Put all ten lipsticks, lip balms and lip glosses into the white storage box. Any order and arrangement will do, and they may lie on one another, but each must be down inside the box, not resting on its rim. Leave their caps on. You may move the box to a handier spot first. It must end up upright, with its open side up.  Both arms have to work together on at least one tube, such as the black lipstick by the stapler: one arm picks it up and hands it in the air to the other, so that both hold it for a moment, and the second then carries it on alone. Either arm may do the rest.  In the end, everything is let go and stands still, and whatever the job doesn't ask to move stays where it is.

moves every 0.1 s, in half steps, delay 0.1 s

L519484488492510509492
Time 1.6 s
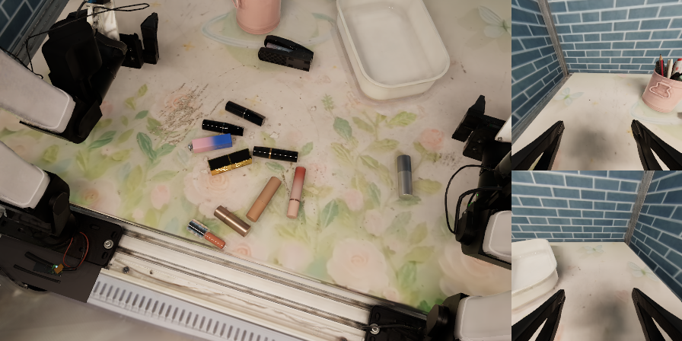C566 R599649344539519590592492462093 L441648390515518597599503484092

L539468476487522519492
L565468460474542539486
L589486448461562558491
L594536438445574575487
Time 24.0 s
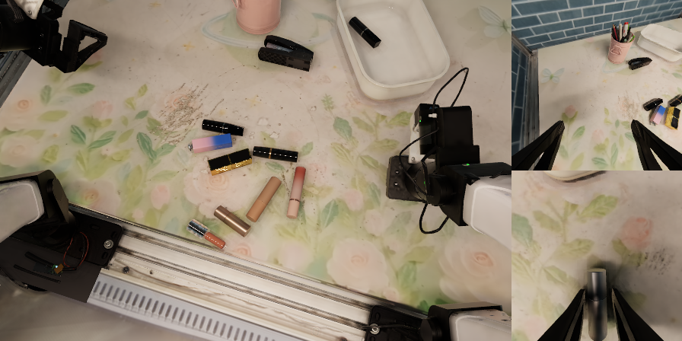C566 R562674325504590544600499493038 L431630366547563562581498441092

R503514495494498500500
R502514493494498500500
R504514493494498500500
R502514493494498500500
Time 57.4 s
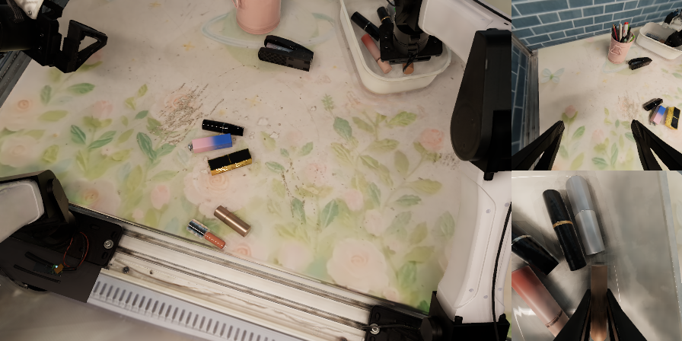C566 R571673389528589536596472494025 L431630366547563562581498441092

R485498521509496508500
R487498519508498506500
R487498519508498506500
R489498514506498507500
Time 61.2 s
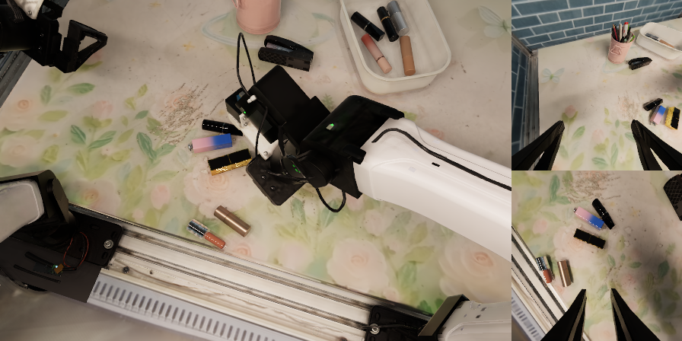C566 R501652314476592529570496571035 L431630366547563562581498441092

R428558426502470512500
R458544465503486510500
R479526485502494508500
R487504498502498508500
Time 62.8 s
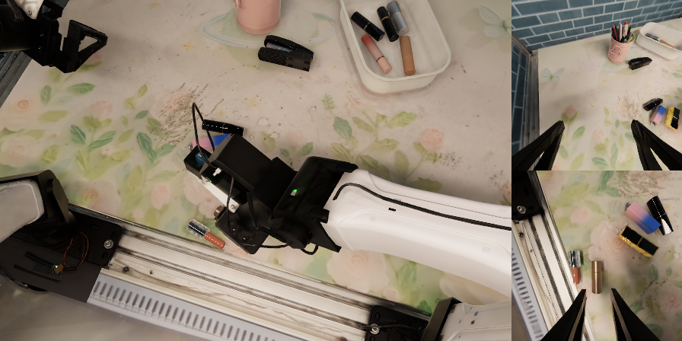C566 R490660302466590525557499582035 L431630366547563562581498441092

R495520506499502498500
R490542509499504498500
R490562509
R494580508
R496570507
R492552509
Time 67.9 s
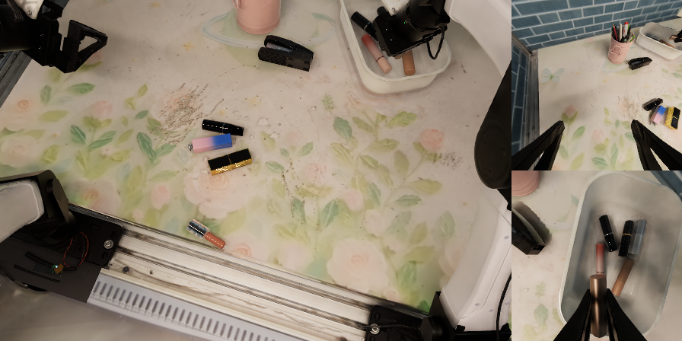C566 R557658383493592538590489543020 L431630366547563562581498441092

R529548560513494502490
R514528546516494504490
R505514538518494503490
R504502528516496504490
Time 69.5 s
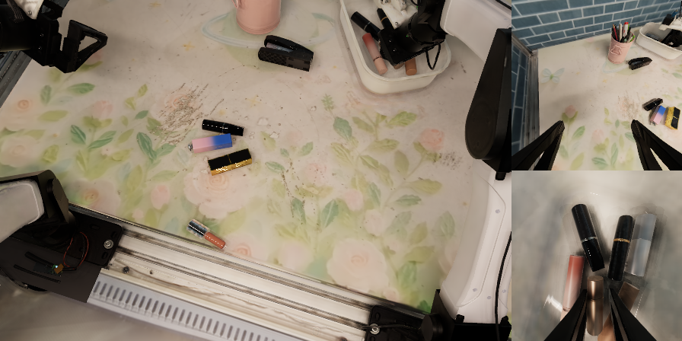C566 R563673391491591541589489544030 L431630366547563562581498441092

R499490502
R499490502
R499492502
R499492502
R499492502
R499492502
R501492502
R501492502
R499492502
R501492502
R501492502
R501492502
R501492502
R501492502
R501494502
R500496500
R500498500
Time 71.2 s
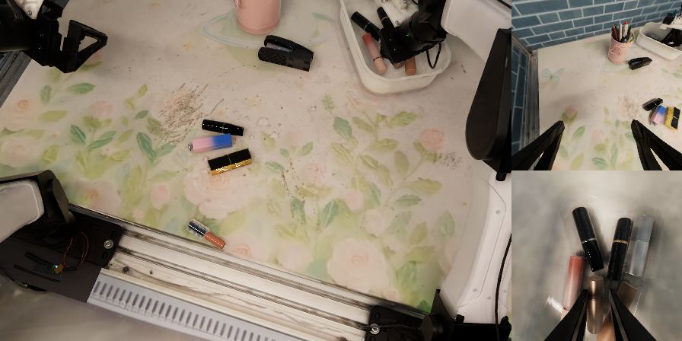C566 R563672392491590542589488544030 L431630366547563562581498441092

hold
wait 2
R500468500
R498436499500498500500
R486384489498490501500
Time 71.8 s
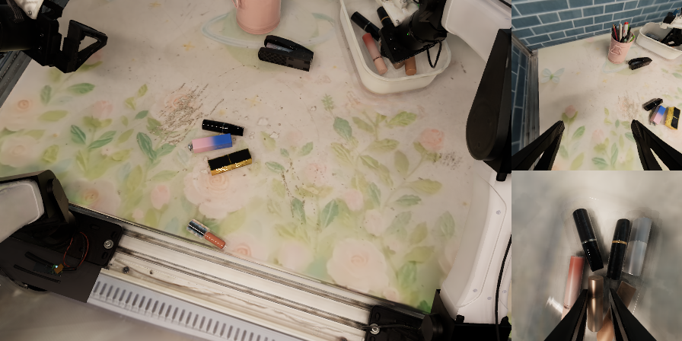C566 R563671392491590542589488544030 L431630366547563562581498441092

R473346479496482499500
R439350449492468500500
R405376420486458502500
R366434388476444503500
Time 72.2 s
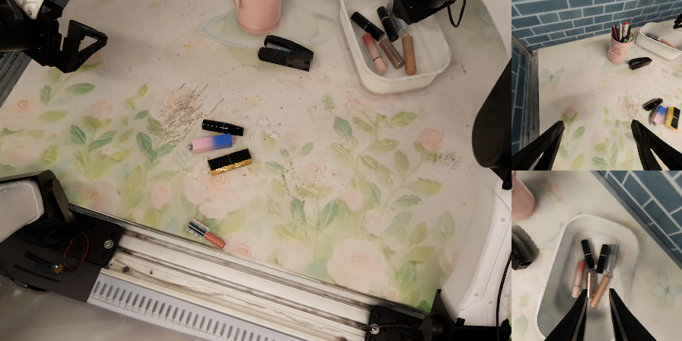C566 R560645393489587547586484549030 L431630366547563562581498441092

R344470378473436502500
R340496377474430504500
R344508378478428503500
R348524377478426503500
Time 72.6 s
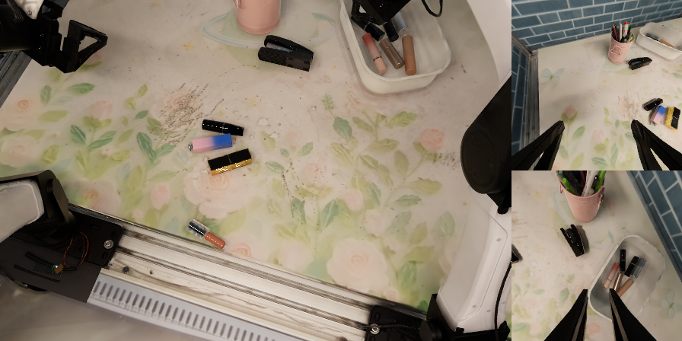C566 R536634378475590537566488574030 L431630366547563562581498441092

R349534378480424502500
R350542382482424503500
R352548384482426503500
R355558385484430503500
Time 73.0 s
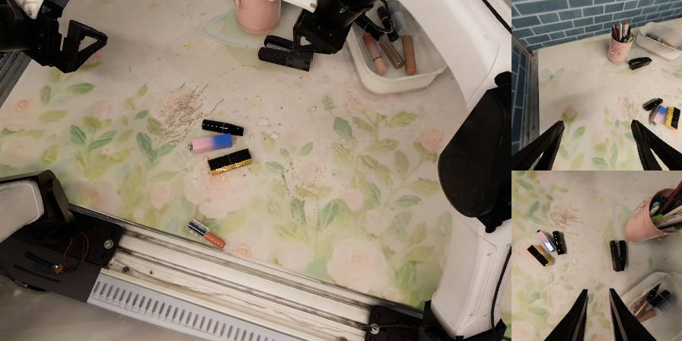C566 R511636362463591520533493594030 L431630366547563562581498441092

R357566386484432503500
R363594393484436501500
R368616402484442501500
R401640427485458498500
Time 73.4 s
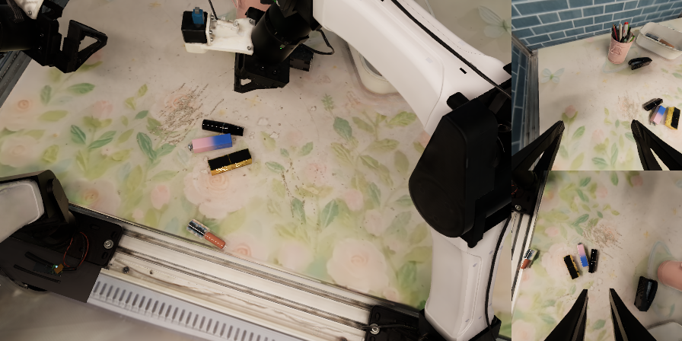C566 R488640346457590505499494600030 L431630366547563562581498441092

R432646447486472496500
R467610472489486497500
R482570489492492500500
R491546497494496500500
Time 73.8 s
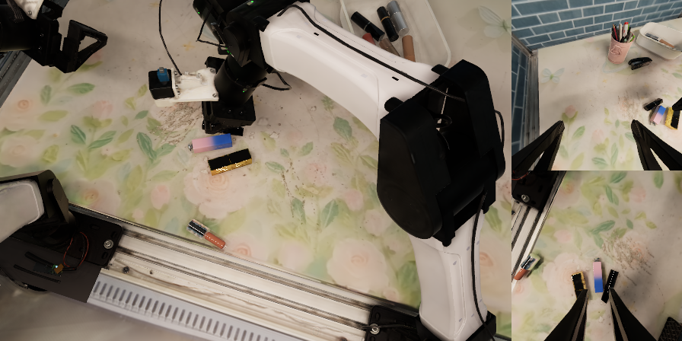C566 R478654338458591495485498599030 L431630366547563562581498441092

R495540491491496498500
R500544485488498495500
R502544485488498495500
R502542485488498495500
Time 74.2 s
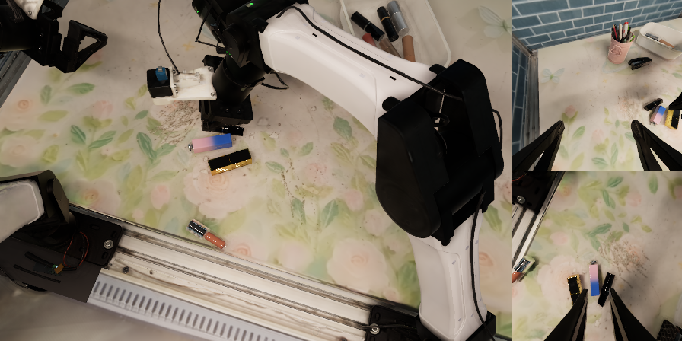C566 R476655340456590497484496599030 L431630366547563562581498441092

R502532487490498495500
R500516492495498497500
R500502494
R501496496
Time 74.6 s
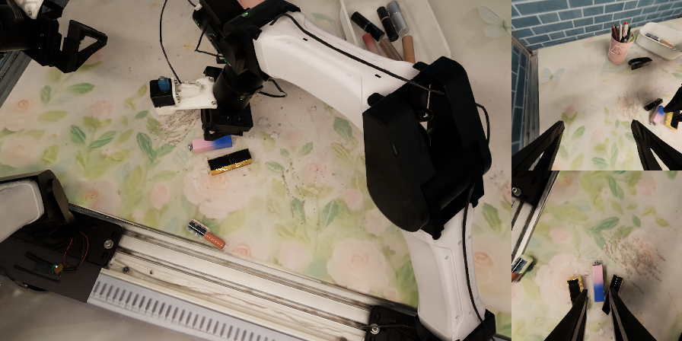C566 R477660338458591493484501599030 L431630366547563562581498441092

R501496496
R501496496
R501496496
R501496498
R501496498
R502496499
R500496500
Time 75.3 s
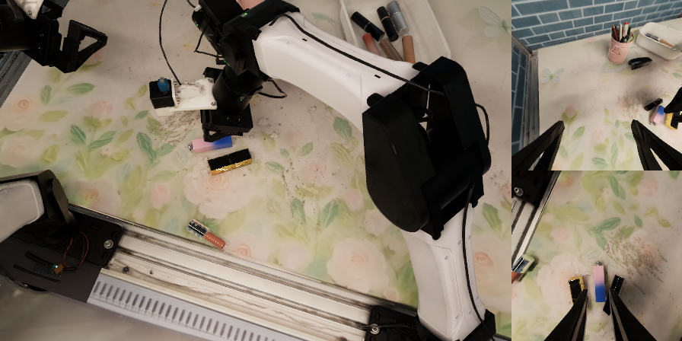C566 R477661338459591492483501599030 L431630366547563562581498441092

R500496500
R501496502
R501496502
R500496500
R500496500
R501496502
R499496502
R499496502
R480508498501498502505
R462520493501494502505
R460546493501494502500
R462570499
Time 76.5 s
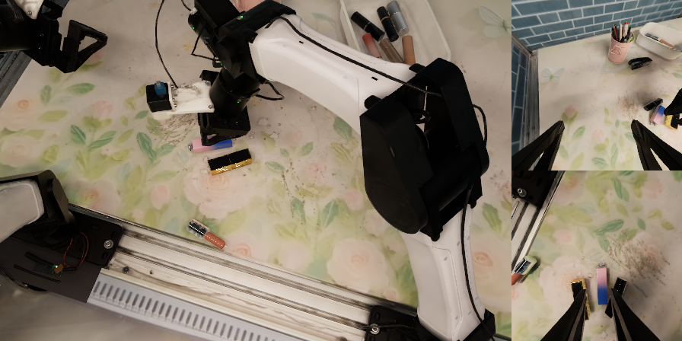C566 R475661336459591491481501598035 L431630366547563562581498441092

R476580509
R488582510
R492566509
R493550511
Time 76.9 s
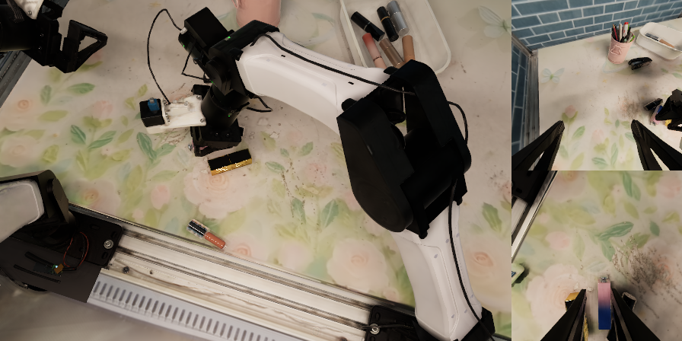C566 R472669335459591490479501598035 L431630366547563562581498441092

R493542511
R494542508
R497546505498502499495
R501548502495502497495
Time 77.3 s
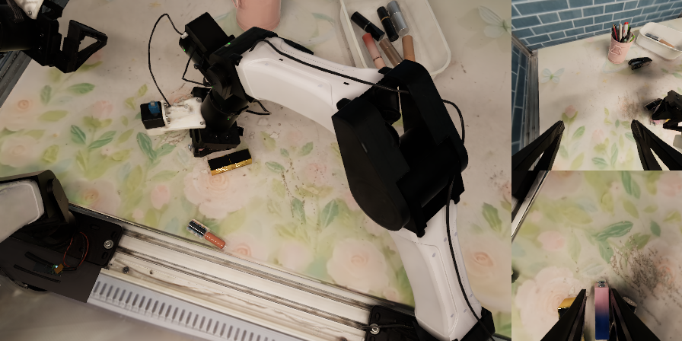C566 R471670336457590492479499598035 L431630366547563562581498441092

R501542502
R499536502
R499532502
R499532502
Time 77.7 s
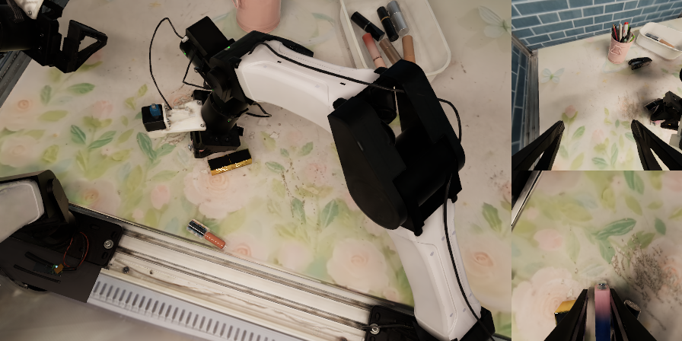C566 R471672336458590491479499598031 L431630366547563562581498441092

R499532502
R501528502
R501514502
R501512502
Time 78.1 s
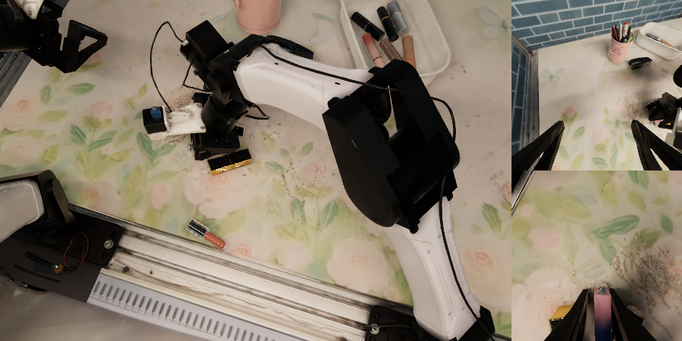C566 R471675336458590491479500598031 L431630366547563562581498441092

R502512501
R502512501499502496470
R504512501499502496470
R505512503501502496482
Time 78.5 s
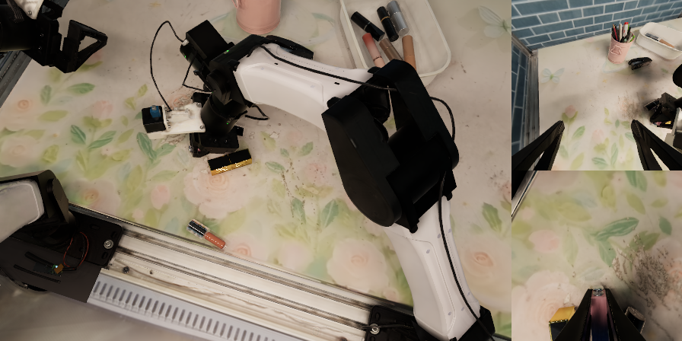C566 R470675336457590490479501598019 L431630366547563562581498441092

R507512502501502496483
R507512502501502496483
R507512502
R506512500
R506512500
R507512502
R507512502
R507512502
R506512500
R506512500
R504476501
R504438501501500498490
R509380503
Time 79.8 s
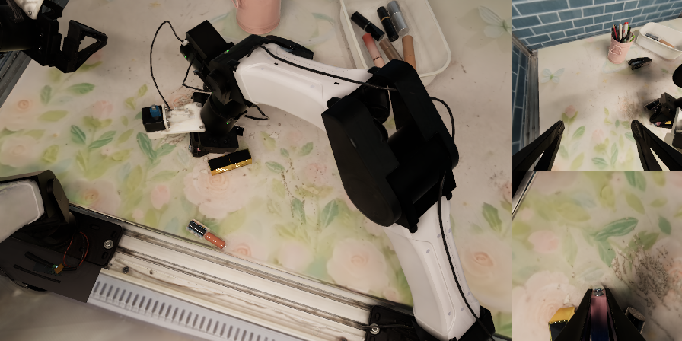C566 R470675336457590490480501598019 L431630366547563562581498441092

R511324509502498501490
R537296524505502503490
R567292528502504501490
R614324539499512498490
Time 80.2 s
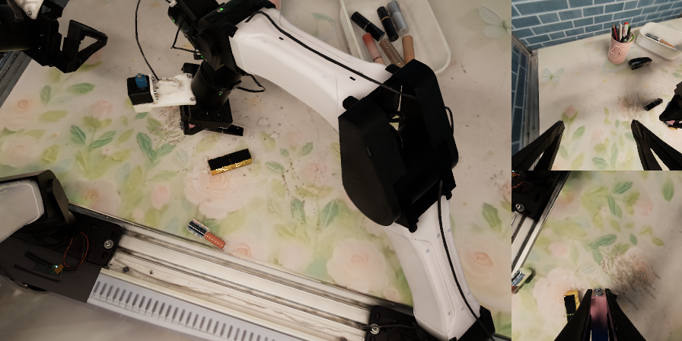C566 R469659339457590491480500598019 L431630366547563562581498441092

R645346550499518498490
R662390554500522500490
R665412555502522501490
R659432557506522505490
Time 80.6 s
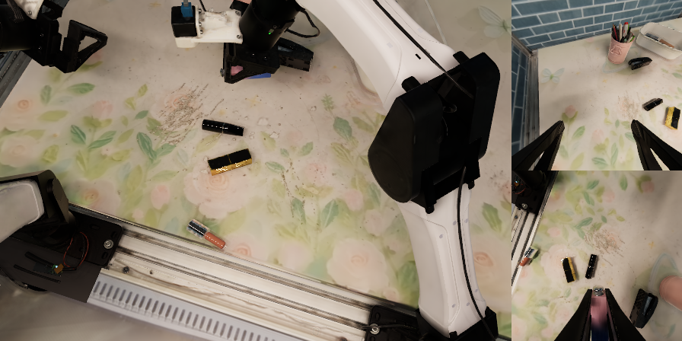C566 R486641352457590497491500600019 L431630366547563562581498441092

R652434561511522507490
R645442567517520509490
R640452571520520511490
R635470574522518510490
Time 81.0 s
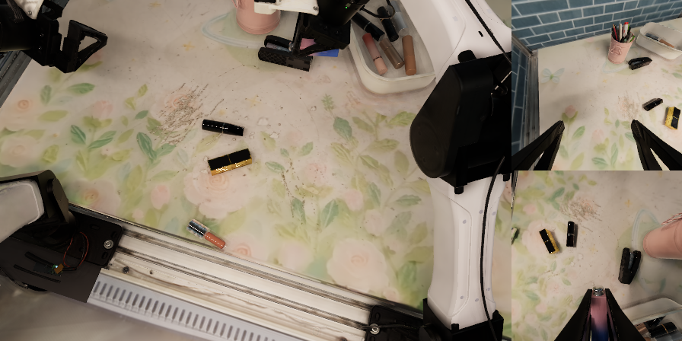C566 R516641366458591504511501599019 L431630366547563562581498441092

R632488577521518508490
R624518580521516506490
R620544581518516505490
R602564574514512504490
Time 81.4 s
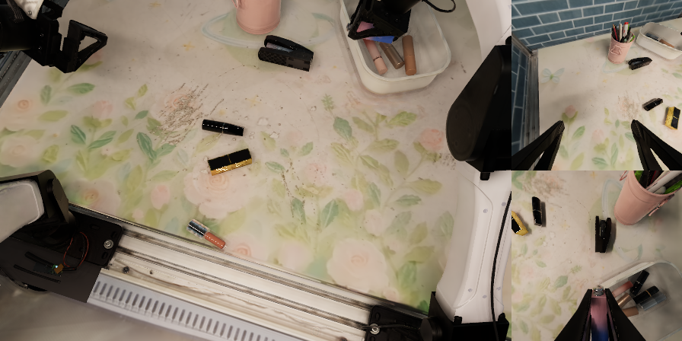C566 R540645378459590515525495597019 L431630366547563562581498441092

R586578564509510503490
R553580545503504503490
R530570531499500502490
R510542518497496503490
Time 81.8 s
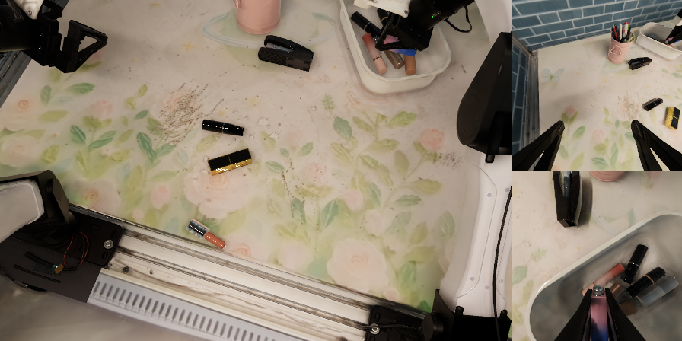C566 R555664386460590516534498594019 L431630366547563562581498441092

R500518515496496501490
R501504510
R501508496
R501508489496496499514
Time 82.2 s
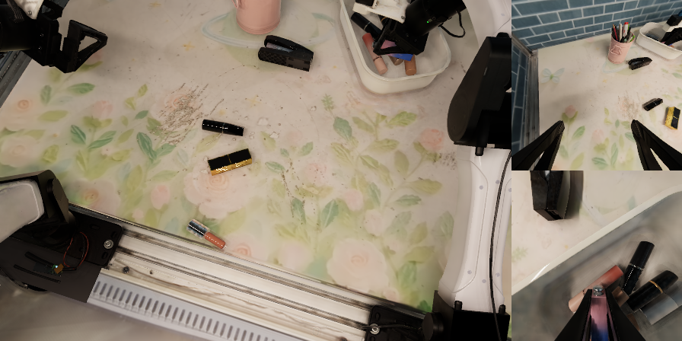C566 R555669390459590515534499594018 L431630366547563562581498441092

R501508489496496501514
R501508489496496501512
R503504489
R504504486
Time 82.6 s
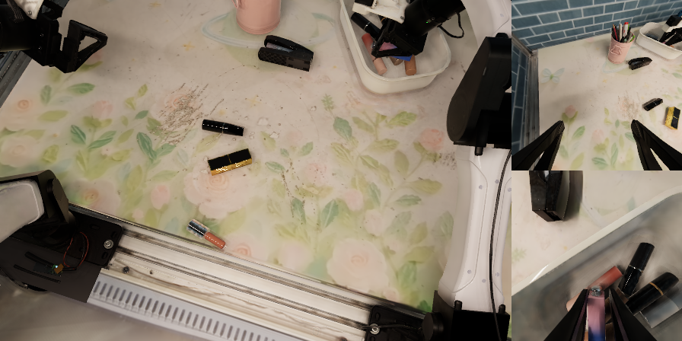C566 R555669390458590516534499594031 L431630366547563562581498441092

R504504486
R505504488
R503504489
R503504489
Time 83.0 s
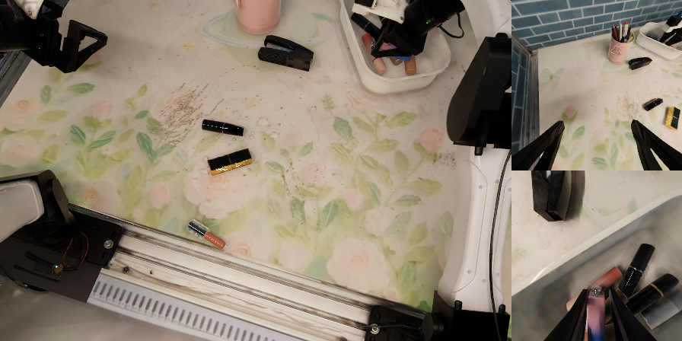C566 R555669390458589516532499595031 L431630366547563562581498441092

R503504489
R503504489495500497500
R503504489495502497500
R503504491495502497500
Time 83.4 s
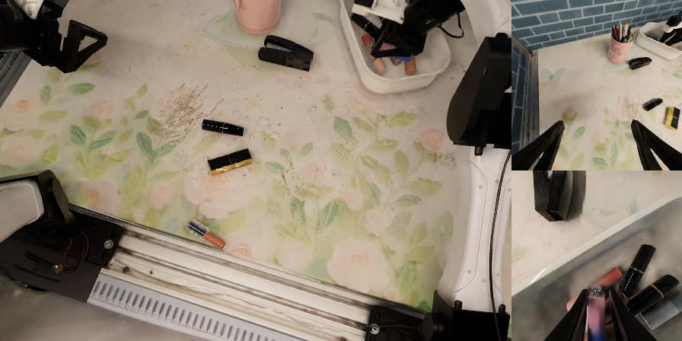C566 R554669390457589515532499595031 L431630366547563562581498441092

R505504490495502497500
R507502494496502495500
R507502494496502495500
R505466496505502496500
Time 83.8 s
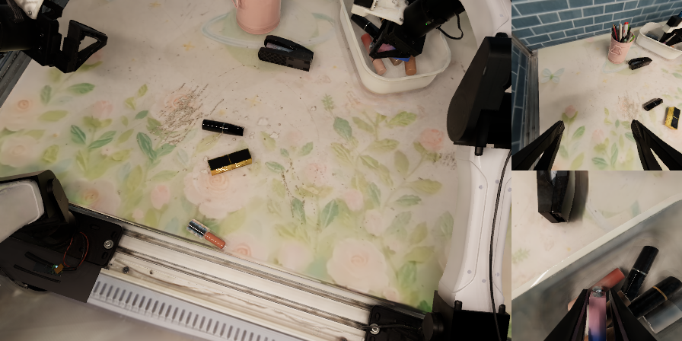C566 R554670390456589515531500595031 L431630366547563562581498441092

R503432497516504499500
R495376497525508501500
R485320507536512502500
R455278511541514504500
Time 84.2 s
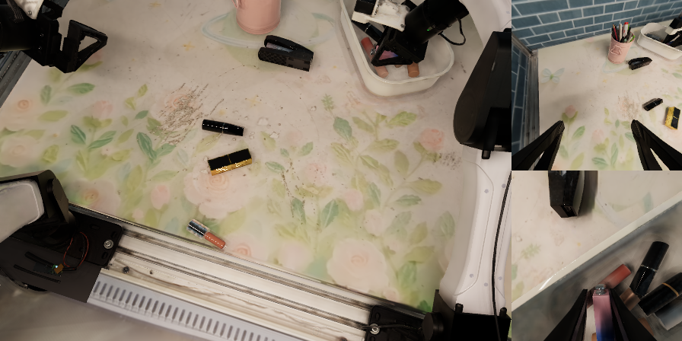C566 R554668385458590513532502595031 L431630366547563562581498441092

R429260499537514506500
R383306464521506508500
R354358437509502508500
R342416420495500506506
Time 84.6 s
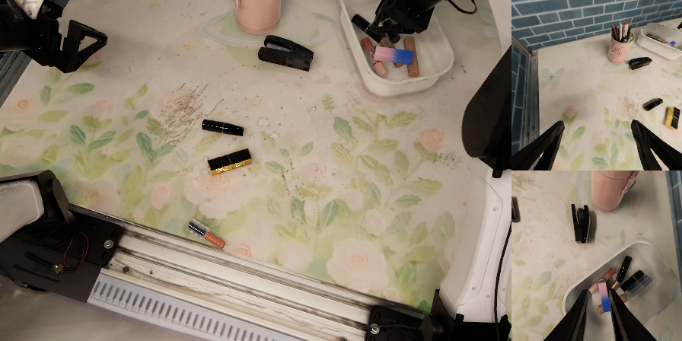C566 R545643382460589523536492593031 L431630366547563562581498441092

R344452413486502502506
R351474420490502503506
R354486423497504503500
R357494428509502508505
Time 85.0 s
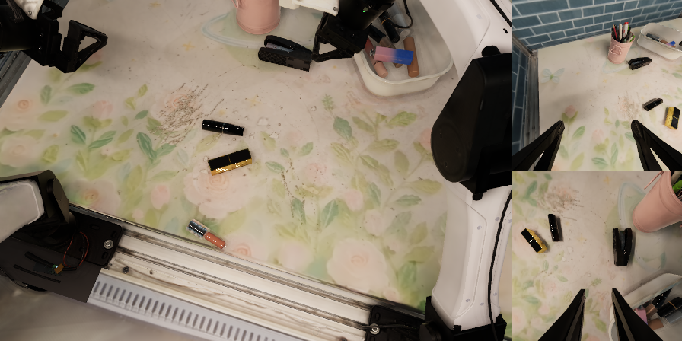C566 R520646365463593506530505595038 L431630366547563562581498441092

R354490444521500513500
R351496457527498519500
R347502469530494522500
R369506487528494525500
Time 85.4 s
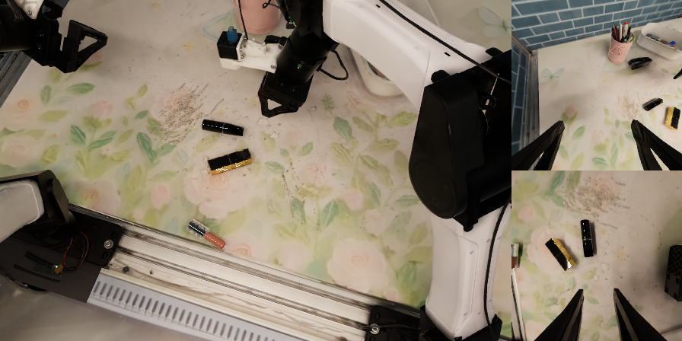C566 R500658347468595498525510596042 L431630366547563562581498441092

R388504502528494525500
R422482526526498525500
R444466536524502524500
R458456542519504521500
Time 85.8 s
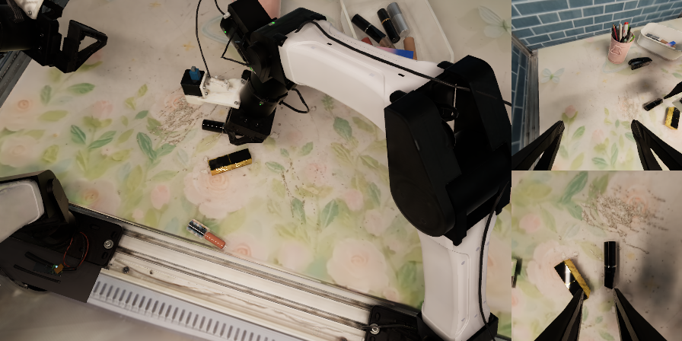C566 R489665340467594499519507598042 L431630366547563562581498441092

R464456534516504520500
R467456531514502519500
R467456529514502519500
R470458526512502517500
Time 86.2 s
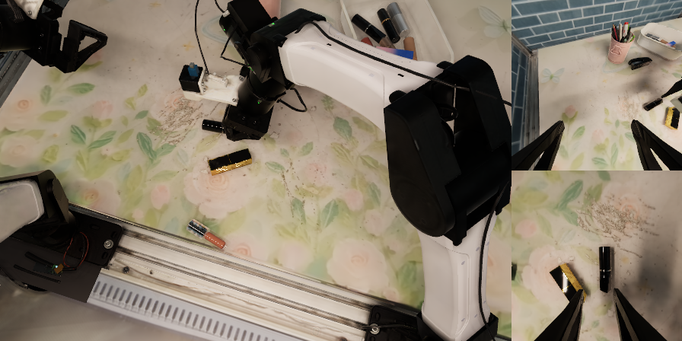C566 R488665343465594503520504598042 L431630366547563562581498441092

R475460520510502514500
R479464515508500512500
R485472507505500509500
R492480500504498505500
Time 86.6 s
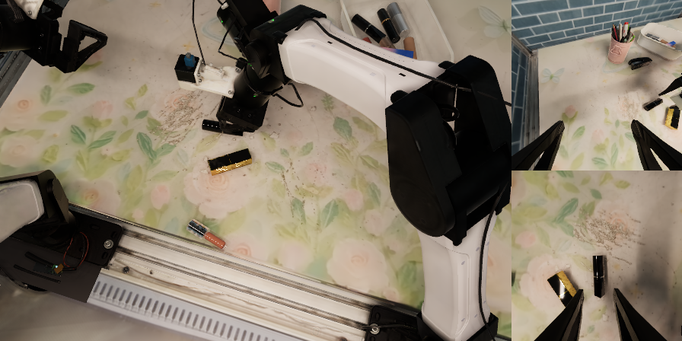C566 R485662346460592507521501598042 L431630366547563562581498441092

R498484499
R499488498
R499494498
hold
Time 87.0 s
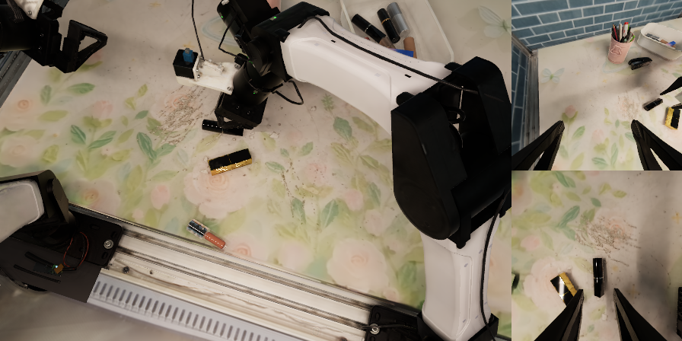C566 R484660346458591509521500598042 L431630366547563562581498441092

R501504498
R499504498
R501504498
hold
R501504498
R501504498
R501504498
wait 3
R493522498
R483542499498500499500
R483564499
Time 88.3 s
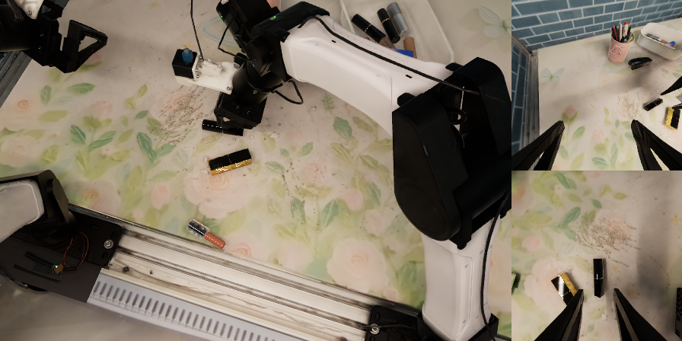C566 R483660346458590509520500598042 L431630366547563562581498441092

R489586499
R500596500494504495500
R504590501493504496500
R503568503495504497500
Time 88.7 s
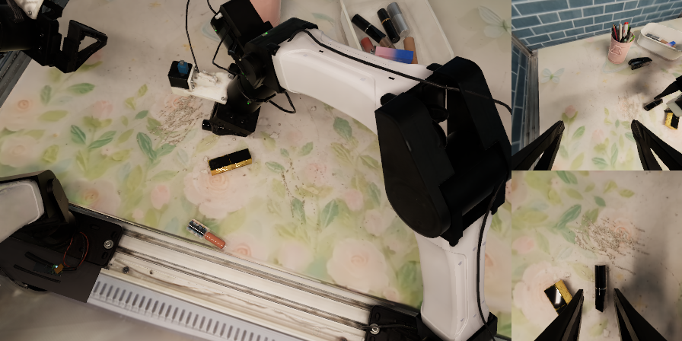C566 R481666345457590509518499598042 L431630366547563562581498441092

R501554504497504497500
R504550501495504497500
R506554498494504495500
R509558495493504496494
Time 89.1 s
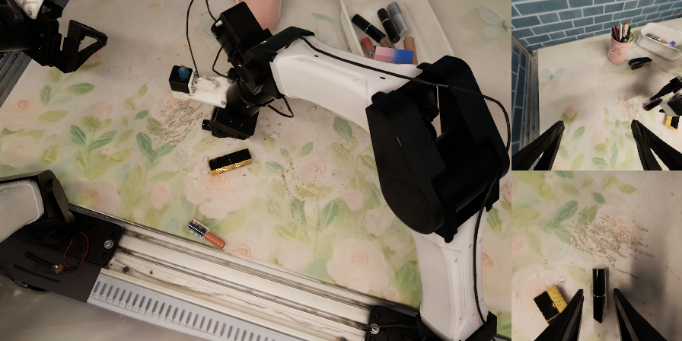C566 R481669346456589510519498598042 L431630366547563562581498441092

R509558495492504494494
R509552495492504494500
R509546495493504496500
R509542495494504495500
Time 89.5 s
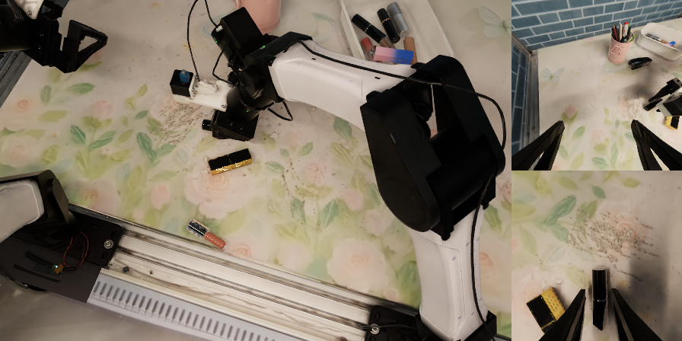C566 R481671346457590510518498598037 L431630366547563562581498441092

R509540495493504496500
R509538495493504496500
R509538495493504496500
R509534495493504496500
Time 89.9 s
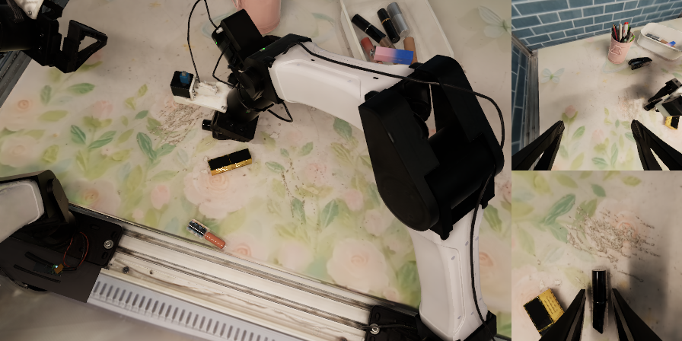C566 R481673346457590510519498598037 L431630366547563562581498441092

R507526496494504495500
R506516498
R506514498
R504510499499500496464
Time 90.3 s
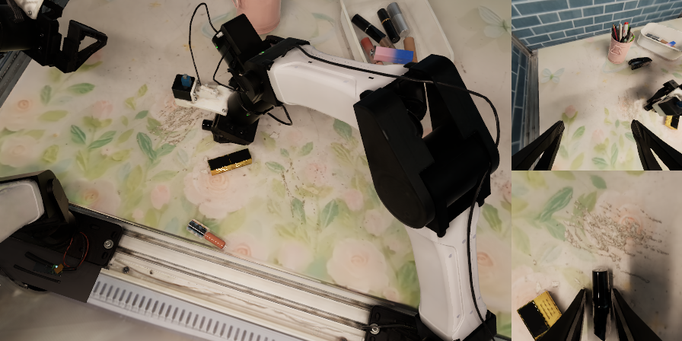C566 R481675346457590509520500598037 L431630366547563562581498441092

R504506499499500498464
R502504501501500498482
R502500501501500498482
R506468505501500498482
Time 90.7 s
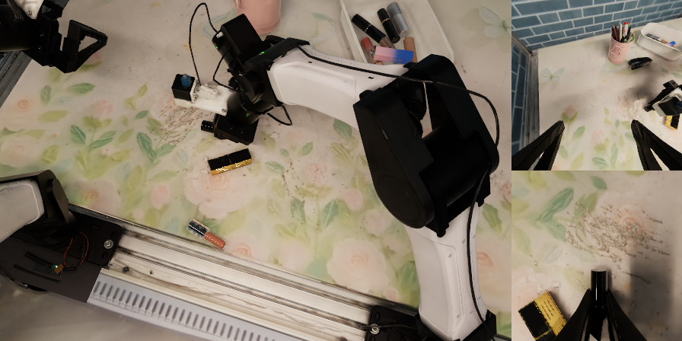C566 R481675346457590508520501598020 L431630366547563562581498441092

R511434507
R545396530501510498490
R574360557504520499490
R611354584506530500490
R636354597509534502490
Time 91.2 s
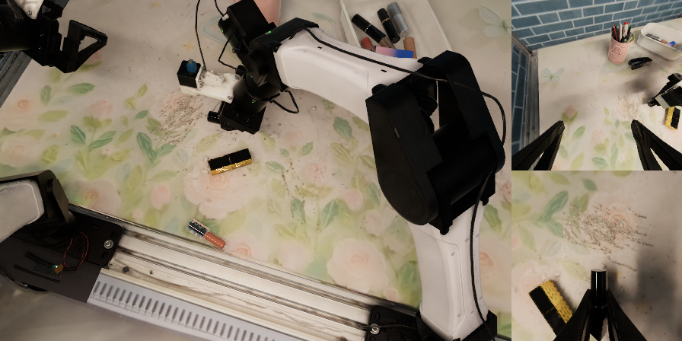C566 R484670348459591506523503597020 L431630366547563562581498441092

R646374596509536502490
R648394589506534500490
R645412586504532499490
R644424588504530499490
